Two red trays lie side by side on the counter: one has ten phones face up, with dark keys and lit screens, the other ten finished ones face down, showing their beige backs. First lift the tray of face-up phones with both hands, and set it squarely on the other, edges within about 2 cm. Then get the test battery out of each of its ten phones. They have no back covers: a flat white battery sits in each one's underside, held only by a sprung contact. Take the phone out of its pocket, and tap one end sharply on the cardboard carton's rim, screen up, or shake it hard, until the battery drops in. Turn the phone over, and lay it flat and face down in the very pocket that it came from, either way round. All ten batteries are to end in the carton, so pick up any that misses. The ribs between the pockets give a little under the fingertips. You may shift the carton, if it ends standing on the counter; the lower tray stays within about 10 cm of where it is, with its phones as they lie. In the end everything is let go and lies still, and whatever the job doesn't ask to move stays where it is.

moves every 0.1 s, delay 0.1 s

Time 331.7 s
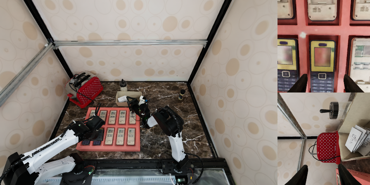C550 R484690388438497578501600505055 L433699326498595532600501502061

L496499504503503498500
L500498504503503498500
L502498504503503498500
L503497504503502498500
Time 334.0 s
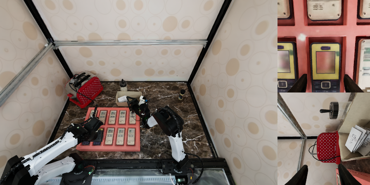C550 R484690388438497578501600505055 L432703327501594534600499499061

L502519502
L501518501501499500476
L501517499500499500476
L504508500500499498487
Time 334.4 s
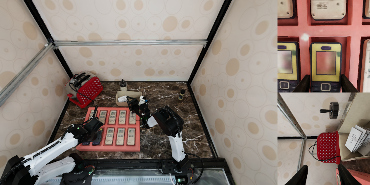C550 R484690388438497578501600505055 L431703327499593535600501500050

L505500499499499498490
L504486499499499498490
L504473499499499499490
L504464499
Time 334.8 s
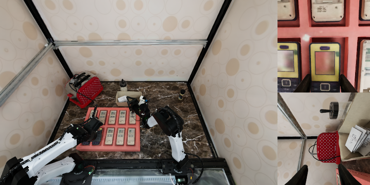C550 R484690388438497578501600505055 L431701327500593536600500500048

L506460507498500500490
L509462513
L511476518497508502490
L513486521497515502490
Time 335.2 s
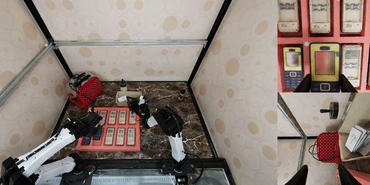C550 R484690388438497578501600505055 L434689331503593536600498499048

L515493525498518502490
L520491531500520501490
L525489537502520499490
L526489540502521499490
